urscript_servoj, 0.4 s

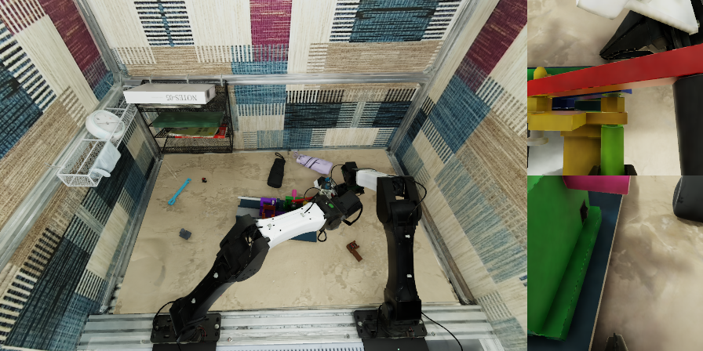R joints 2 139 98 -45 -60 -87, 448 -143 13, 0 87 -50, 100 0 0, 0. L joints -62 134 119 -52 -28 -46, 328 -132 97, 56 -7 -82, -16 -99 -2, 13. Camera -109 69 863, 63 0 -78, -2 -100 -1
servoj([0.0305, 2.4347, 1.7101, -0.7784, -1.0529, -1.5126]) # right
rq_move(255) # right
servoj([-1.0857, 2.3311, 2.0695, -0.9133, -0.4911, -0.8080]) # left
rq_move(217) # left

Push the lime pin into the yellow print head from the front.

servoj([0.0335, 2.4129, 1.6777, -0.7663, -1.0499, -1.5042]) # right
servoj([-1.0803, 2.3312, 2.0704, -0.9104, -0.4966, -0.8074]) # left
rq_move(255) # left
